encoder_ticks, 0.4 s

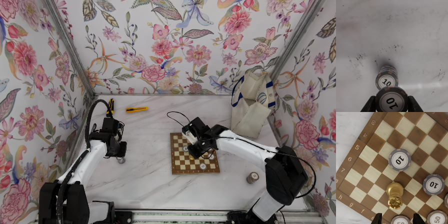R joints 39 98 70 -46 1 1, 284 -71 97, 24 17 -96, 61 -79 2, 37. L joints -4 75 51 -48 -1 0, 273 290 107, 31 -1 -95, -6 -100 -1, 38. Camera -123 54 888, 64 1 -77, 1 -100 0
2486,3158,2842,1530,2061,2065,37,2008,2901,2626,1496,2035,2052,38

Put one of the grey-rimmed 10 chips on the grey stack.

2488,3172,2830,1556,2061,2068,36,2018,2910,2595,1535,2037,2061,27
